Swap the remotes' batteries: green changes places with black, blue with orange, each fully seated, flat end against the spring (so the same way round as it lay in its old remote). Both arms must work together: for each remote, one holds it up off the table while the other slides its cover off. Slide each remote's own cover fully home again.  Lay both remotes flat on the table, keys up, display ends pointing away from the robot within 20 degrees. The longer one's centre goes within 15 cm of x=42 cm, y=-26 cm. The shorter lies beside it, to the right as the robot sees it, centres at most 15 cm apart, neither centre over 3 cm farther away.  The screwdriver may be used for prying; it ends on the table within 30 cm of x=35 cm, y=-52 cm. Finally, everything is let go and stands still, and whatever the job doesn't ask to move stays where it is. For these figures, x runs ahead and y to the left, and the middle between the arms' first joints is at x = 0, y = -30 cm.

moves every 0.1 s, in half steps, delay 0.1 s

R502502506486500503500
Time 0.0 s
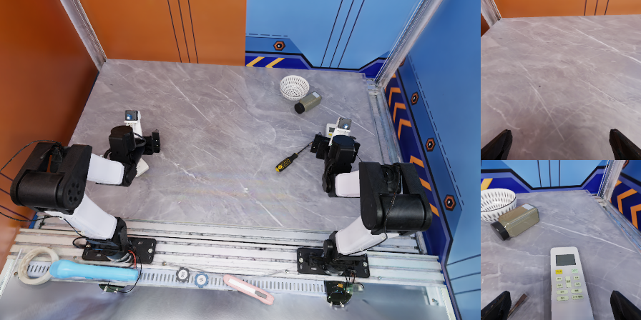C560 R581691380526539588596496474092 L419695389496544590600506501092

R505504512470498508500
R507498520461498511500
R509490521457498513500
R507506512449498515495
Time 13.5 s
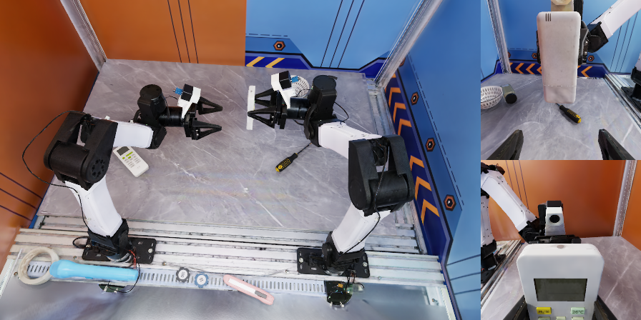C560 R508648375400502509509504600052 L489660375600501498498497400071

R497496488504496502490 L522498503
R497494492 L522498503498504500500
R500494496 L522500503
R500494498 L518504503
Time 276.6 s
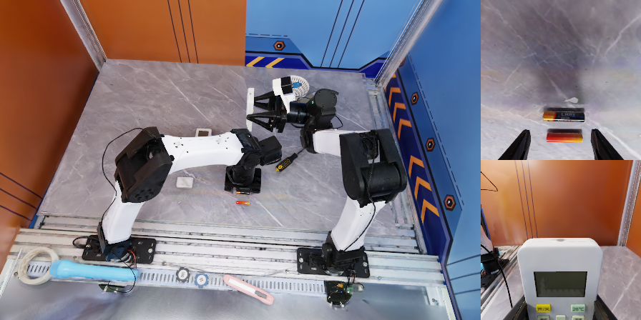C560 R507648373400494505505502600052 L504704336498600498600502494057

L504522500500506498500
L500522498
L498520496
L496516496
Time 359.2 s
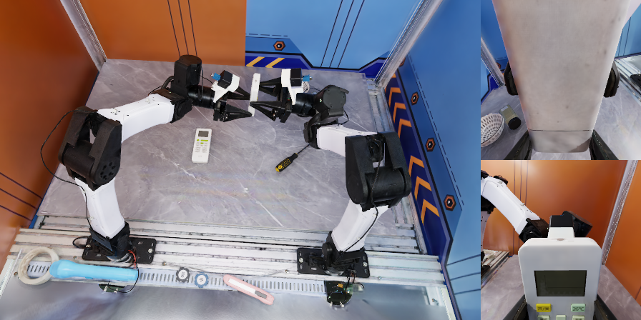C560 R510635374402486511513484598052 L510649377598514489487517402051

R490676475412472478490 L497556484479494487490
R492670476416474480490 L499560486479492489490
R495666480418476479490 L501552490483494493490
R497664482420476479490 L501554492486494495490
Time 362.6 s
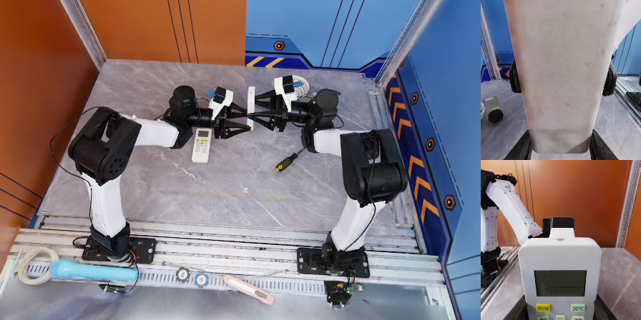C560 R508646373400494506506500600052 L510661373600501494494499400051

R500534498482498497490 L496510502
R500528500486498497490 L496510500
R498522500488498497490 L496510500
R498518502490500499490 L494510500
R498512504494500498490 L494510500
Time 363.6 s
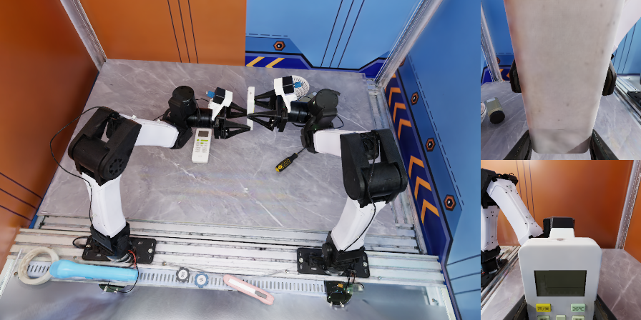C560 R508646373400494506506499600052 L509660373600501494494501400054

R502508506494502500490 L496514502492500505514
R507506508 L496520506488498507500
R509506509 L497524508485496509500
R507506508 L497524508485496509500
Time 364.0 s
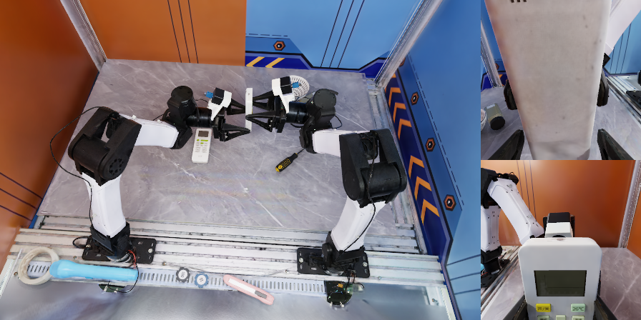C560 R507647372400494505505500600052 L509659372600499492492505400070

R504504506 L497522508486496507500
R504504506 L496516506490496505500
R504502504 L496512504492498505500
R504502504 L498510504494498502500
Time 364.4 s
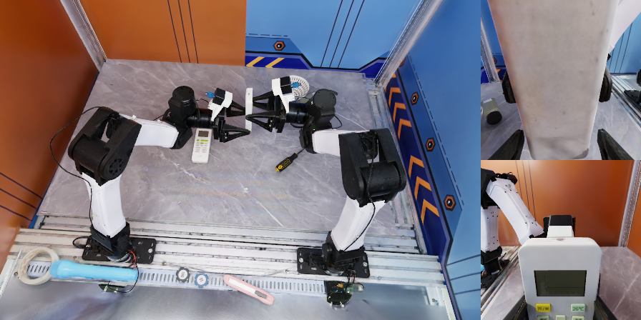C560 R507647373400494505505502600052 L509661372600501492492500400070

L498506502
hold
hold
hold
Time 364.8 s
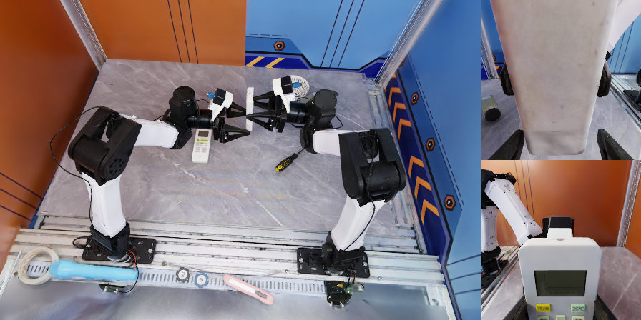C560 R507647373400494506506501600052 L509662372600502493493499400070

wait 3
L486498501
L470498502
L456496505
L448488506
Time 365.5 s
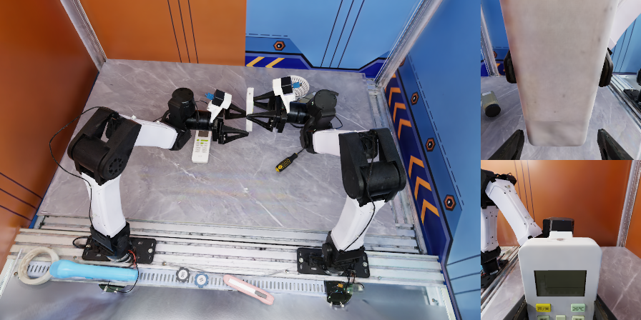C560 R507648373400494506506501600052 L507664372600503494494496400070

L440500498498494504500
L433518491489486511500
L445522488487486513500
L443532494483482517500
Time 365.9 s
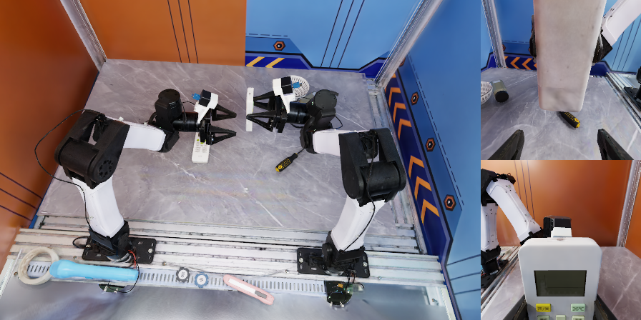C560 R507648373400494506506501600052 L496665372600506500501491400070

L438540496479478521500
R496512502489508491490 L427546495474472528500
R494526504481518483490 L427544495472470532500
R490534505472526476490 L431540493470470534500
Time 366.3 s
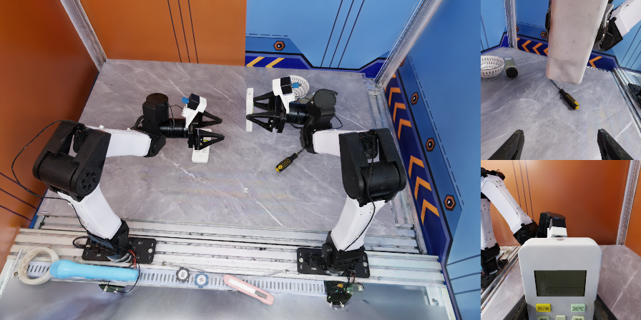C560 R507650374400496508508505600052 L488669371598515511514482403070

R490532503472528472490 L433544489468472536500
R486540501470528468490 L431548485465472538500
R488548501468528468490 L431550483463472539500
R490544503468528468490 L431548481463472539500
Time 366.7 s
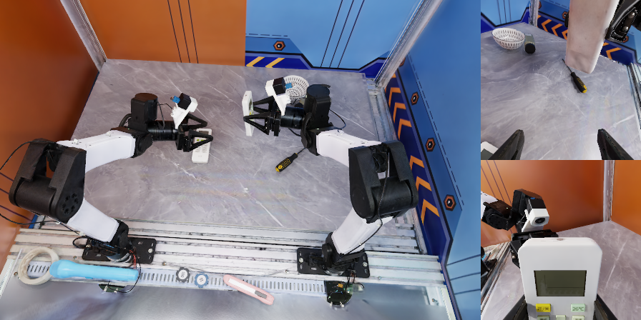C560 R507656376403511523525519595052 L478671370592532523532474409070

R490532503472528468490 L431542481463472539500
R490520503476526470490 L433534483465472538500
R488508505478526471490 L437526486467472538500
R488502505480526473490 L441522488468472536500
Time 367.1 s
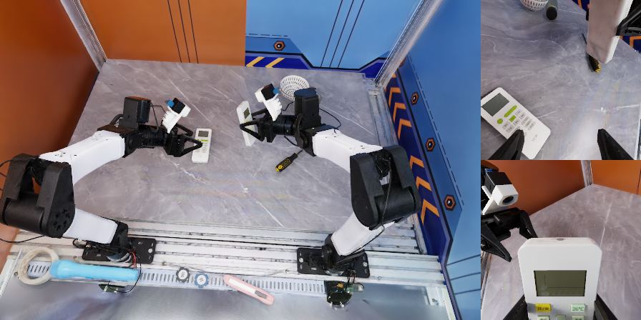C560 R505668376414536535547532583052 L467677367578555529553465423070

R490500505478526473490 L443522486468472536500
R490498505478526475490 L445522486466470536500
R490498507478528475490 L447518486466468536500
R488502507476528476490 L451516485466468536500
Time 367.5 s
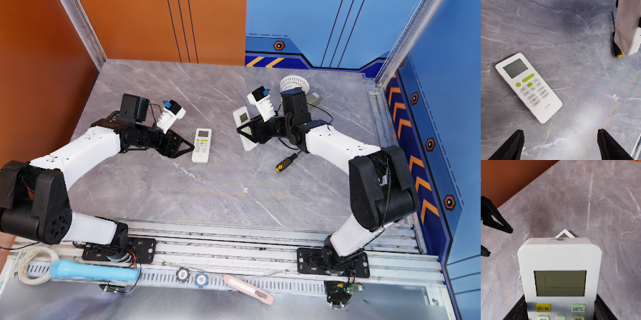C560 R505674377425553539561534572052 L460681366565570530567466434070

R489508509474528476490 L455516481466468534500
R489516509470528476490 L458516479466468534500
R491524509470530476490 L460518479464470534500
R490524505468530476490 L460520479462468537500
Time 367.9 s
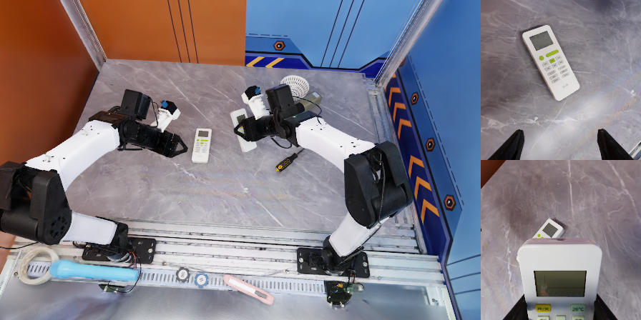C560 R504678378440569541576532556052 L453682364547583529582471451070

R488522503470530476490 L460524479460468537500
R488518503470530476490 L462528475460466537500
R488520503470530476490 L462526473460466537500
R490520501468532476490 L462524473461466539500
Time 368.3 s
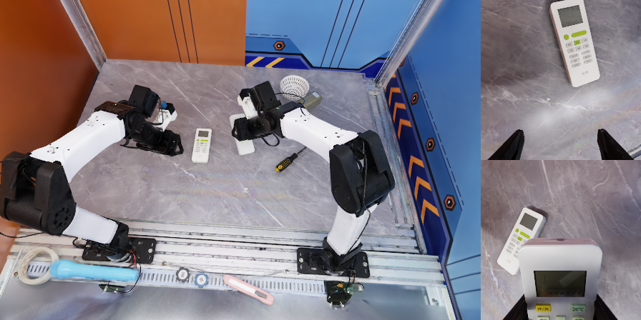C560 R502685379460584536589527536052 L448685362526594520593480470070

R492522499468532476490 L464522472461466539500
R492524495466532476490 L462522471461466539500
R493524490466532474490 L462522469461466539500
R493526488466530474490 L468514472470476528500
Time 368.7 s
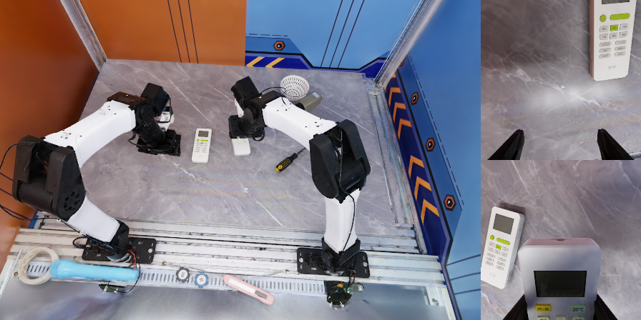C560 R501691381475593528596520520052 L445688361511599509598491485070

R495528484464530474490 L478508475477484520500
R497536482464532472490 L484502477485492513500
R499540480464530472490 L491500483487496509500
R502528474470522478490 L493500484488498507500
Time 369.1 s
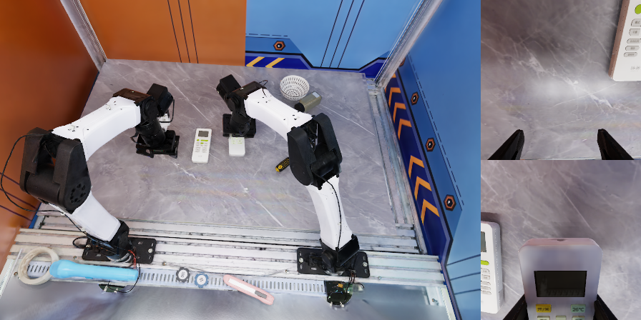C560 R499699384493599515600507500052 L443689360503600503600497494070

R506522470479514485490 L495500486488500507500
R508514469485508491490 L497502488490500505500
R501510478492504497490 L497504488492500505500
R497516482492502499490 L497502492
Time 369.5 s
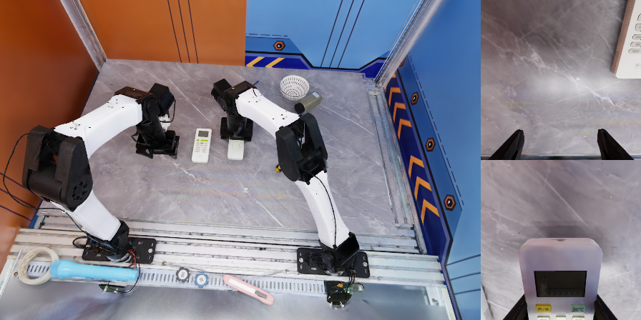C560 R500703383499600509600501494052 L442689359501600500600499495070

R497522482492500497490 L498500496
R497520482492500499490
R497520482492498499490
R495520484494498498490
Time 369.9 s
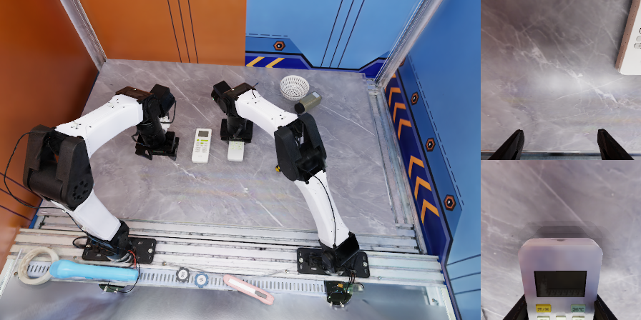C560 R500705382501600508600500492052 L442689358500600498600500495070

R493520484494498500490
R495518484494498500490
R495514484494498498490
R493506484494498500490
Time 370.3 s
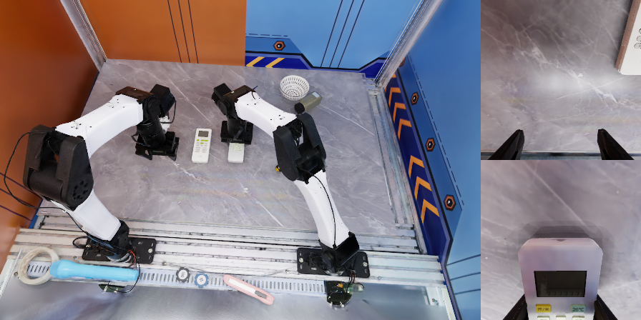C560 R500707382501600508600500492052 L442689358500600498600500495070

R493504484494498500490
R493502484
R495502484494498500490
R495502484494498500490
R495502486
